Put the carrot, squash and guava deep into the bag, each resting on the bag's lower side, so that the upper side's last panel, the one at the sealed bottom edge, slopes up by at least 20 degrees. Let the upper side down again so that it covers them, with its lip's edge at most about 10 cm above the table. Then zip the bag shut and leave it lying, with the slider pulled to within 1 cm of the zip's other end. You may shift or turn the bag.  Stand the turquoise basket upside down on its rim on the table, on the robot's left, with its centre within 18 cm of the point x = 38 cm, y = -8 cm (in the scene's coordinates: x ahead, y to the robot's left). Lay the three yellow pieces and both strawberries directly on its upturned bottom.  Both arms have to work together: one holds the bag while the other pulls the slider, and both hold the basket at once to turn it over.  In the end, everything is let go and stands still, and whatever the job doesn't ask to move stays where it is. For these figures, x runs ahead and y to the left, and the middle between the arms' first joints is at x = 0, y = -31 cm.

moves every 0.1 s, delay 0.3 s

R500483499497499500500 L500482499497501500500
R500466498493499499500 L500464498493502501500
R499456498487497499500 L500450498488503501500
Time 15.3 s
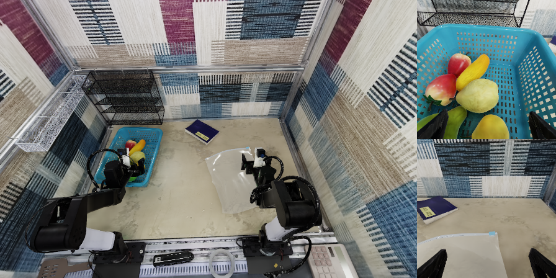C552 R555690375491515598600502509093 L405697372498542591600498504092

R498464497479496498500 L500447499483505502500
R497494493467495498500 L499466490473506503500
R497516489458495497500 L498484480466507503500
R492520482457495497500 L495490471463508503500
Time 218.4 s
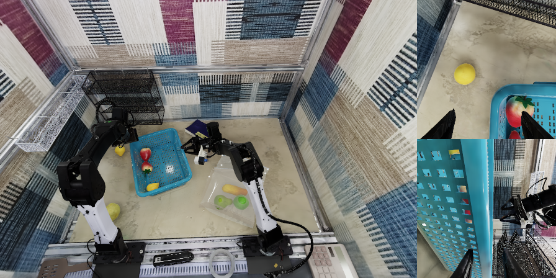C552 R465694383403509476491400501034 L397685393469586541590513542075

L524487490503485507500
L523489493503488506500
L513502494501491505500
L501509494499492505500
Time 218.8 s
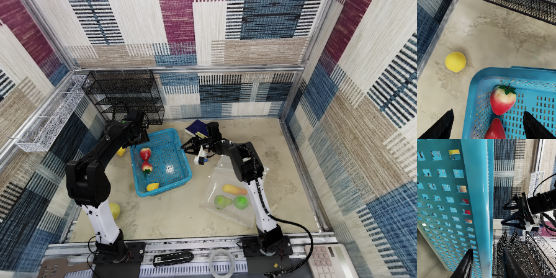C552 R465694383403509476491400501034 L409683391462584540586515549079

L496512496499493504500
L497513496499495504500
L498512496499497504500
L500510497499498503500
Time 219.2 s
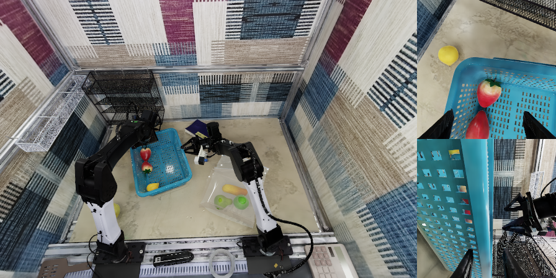C552 R465694383403509476491400501034 L415685391459582540583515554079

L500508499499498503500
L499508499499498503500
L498509498499498503500
L499508497499499504500
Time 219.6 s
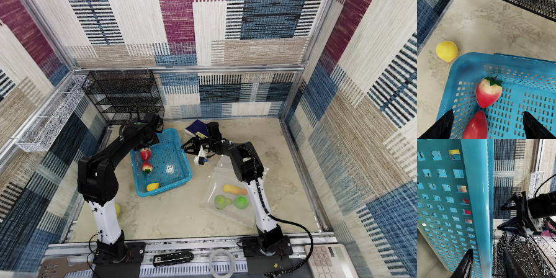C552 R465694383403509476491400501034 L416689390458582539582516555079

L497505497499499504500
L496503498499499504500
L495501498499499503500
L494501497498499503500
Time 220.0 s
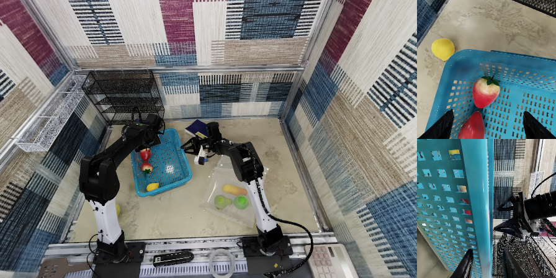C552 R465694383403509476491400501034 L417691390458582539582516556079

L494501497498499503500
L494502496498499503500
L495501497498499503500
L495501497498499503500
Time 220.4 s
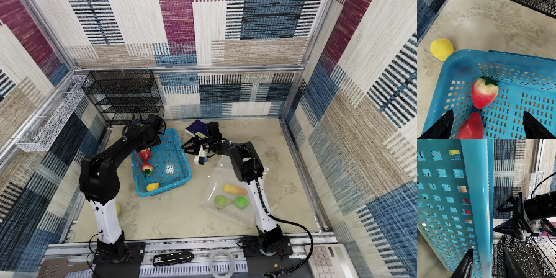C552 R465694383403509476491400501034 L418691391458582539582515556079

L496501497
L498500498
L499498499
L500498500
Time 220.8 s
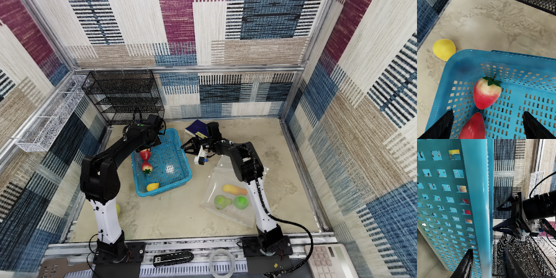C552 R465694383403509476491400501034 L417692390456581538581518556079

L500498501
L500498501
L500498501
L501498501
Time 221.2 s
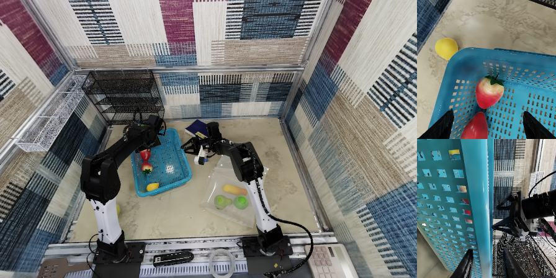C552 R465694383403509476491400501034 L416692389455581537581520556079

L501498501
L501498501
L500498501
L498513502501503499500
L495528503501505499500
L495531502500506499500
L494531506501507499496
L496526513503507498500
L498528513503507498500
L500523510502506498500
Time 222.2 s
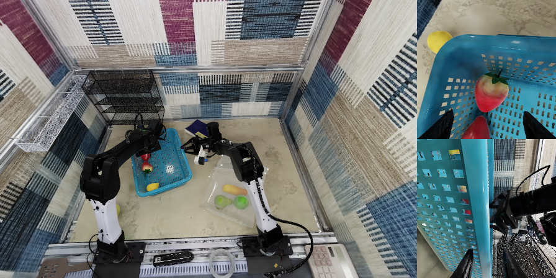C552 R465694383403509476491400501034 L415700388455582536581522554079

L501523508501505498500
L500522507500504497500
L499523506499504498500
L499523505499503498500
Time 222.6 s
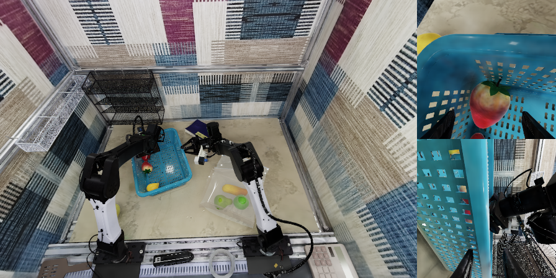C552 R465694383403509476491400501034 L413706391456580540583520552076

L500521503499503498500
L501519502499503498500
L500517502499503498500
L500518502498503498500
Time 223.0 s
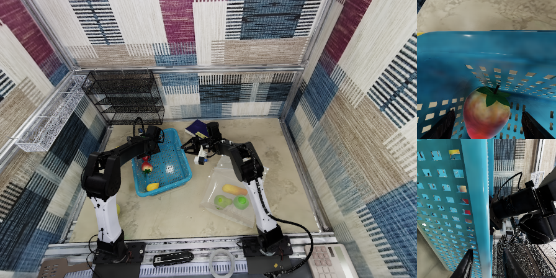C552 R465694383403509476491400501034 L412711393456580541584519551076

L500518501498503498500
L500516500498503498500
L500513499498503498500
L500511499498503499500
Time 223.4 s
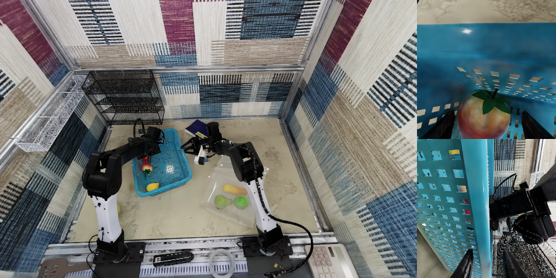C552 R465694383403509476491400501034 L411713394457580542584519551076

L500510498498503499500
L501511498497503499500
L501511497497502499500
L500509498498502499500
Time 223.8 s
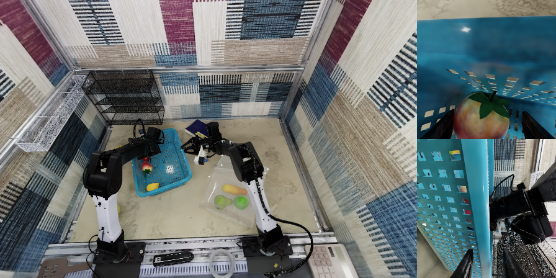C552 R465694383403509476491400501034 L411714394457580542584518551076

L500507498
L500504498
hold
hold
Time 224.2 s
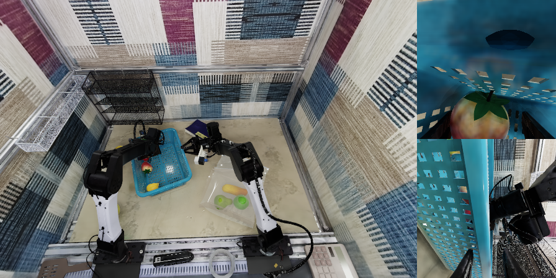C552 R465694383403509476491400501034 L412716394459581542585519549076

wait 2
L500500500500500500495
L500500500500500500495
L500499500500500500492
L501499500500500500492
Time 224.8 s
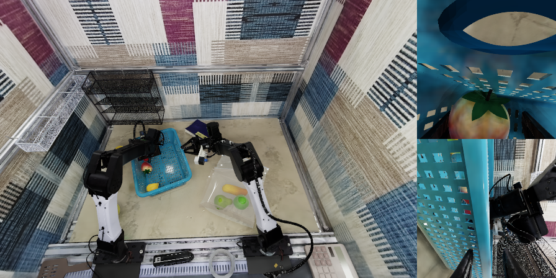C552 R465694383403509476491400501034 L412716393459581541586518548074

L501500500500500500492
L501500500500500500492
L501499500500500500492
L500500500500500500492
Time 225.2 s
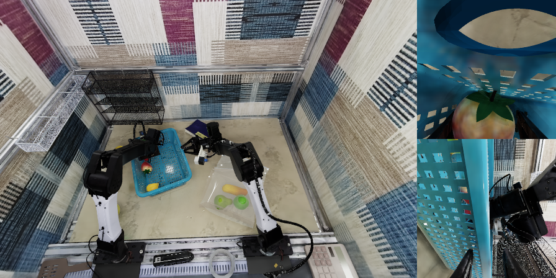C552 R465694383403509476491400501034 L411716393459581541585518549065

L500500500500500500492
L500499500500500500492
L500500500500500500492
L500500500500500500495
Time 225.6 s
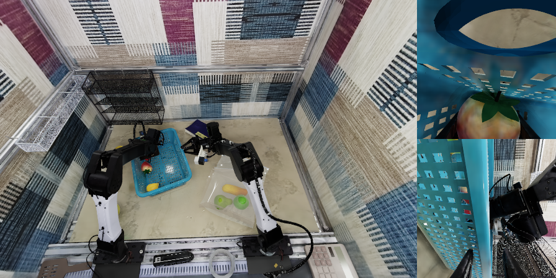C552 R465694383403509476491400501034 L411716393459581541585518549055

L500499500500500500495
L504477496500500500506
L507454493
L510431491
